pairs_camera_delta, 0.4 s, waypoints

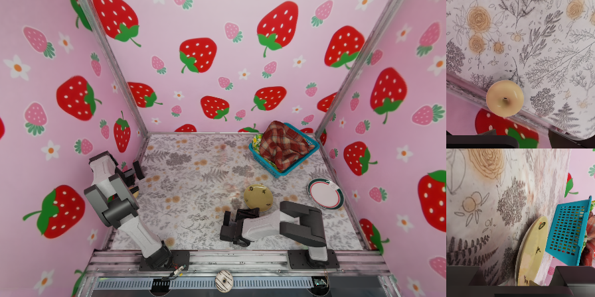R 166 307 873, 24 -33 91, 9 -93 -36, 28. L -480 221 864, 8 61 79, 50 66 -57, 74. Camera 890, 0 -64 -77

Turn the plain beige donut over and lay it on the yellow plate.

R: position x=-14 y=+12 z=-42 rotation rx=+0.1 ry=-1.2 rz=+1.5 grip=-1 | L: position x=+2 y=-17 z=+36 rotation rx=-0.1 ry=+0.1 rz=+0.0 grip=+1
